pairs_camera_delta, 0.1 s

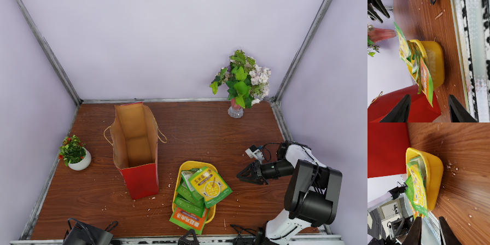R 223 213 814, -85 31 43, 53 50 68, 26. L 20 387 693, 23 -31 92, -21 91 36, 55. Camera 886, -1 -62 -78

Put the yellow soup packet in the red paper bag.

R: position x=-11 y=+8 z=-10 rotation rx=-2.6 ry=-4.4 rz=+3.9 grip=+1 | L: position x=-10 y=-3 z=+8 rotation rx=+5.5 ry=+0.0 rz=-1.2 grip=+1
